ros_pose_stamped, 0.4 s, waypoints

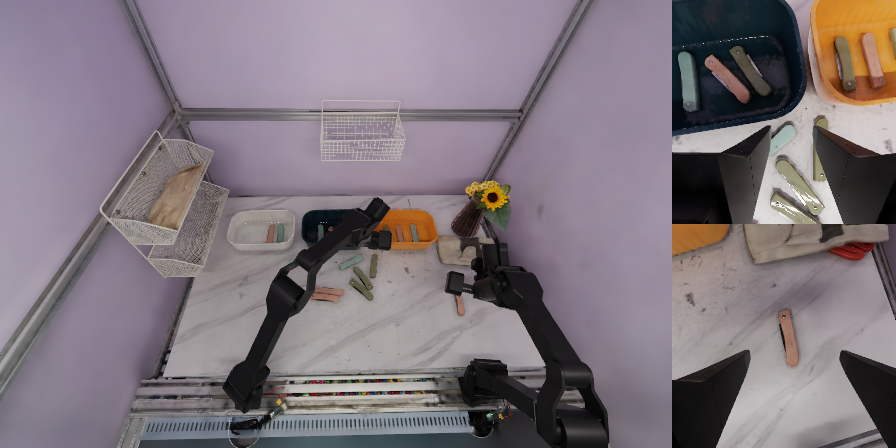R 234 -338 115, 36 -12 -92, -30 -95 0, 82. L 432 -24 100, 43 -10 -90, -16 -99 3, 38. Camera -123 84 881, 63 -2 -77, -2 -100 1
right_pose: {position: {x: 0.2342, y: -0.3375, z: 0.1152}, orientation: {x: 0.969, y: -0.151, z: 0.192, w: 0.030}}
right_gripper: {position: 0.0820}
left_pose: {position: {x: 0.4316, y: -0.0239, z: 0.1002}, orientation: {x: 0.971, y: -0.076, z: 0.222, w: 0.035}}
left_gripper: {position: 0.0376}

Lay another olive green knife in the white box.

right_pose: {position: {x: 0.1803, y: -0.3726, z: 0.0933}, orientation: {x: 0.968, y: -0.173, z: 0.181, w: 0.034}}
right_gripper: {position: 0.0847}
left_pose: {position: {x: 0.3946, y: -0.0744, z: 0.0756}, orientation: {x: 0.974, y: -0.105, z: 0.198, w: 0.029}}
left_gripper: {position: 0.0397}
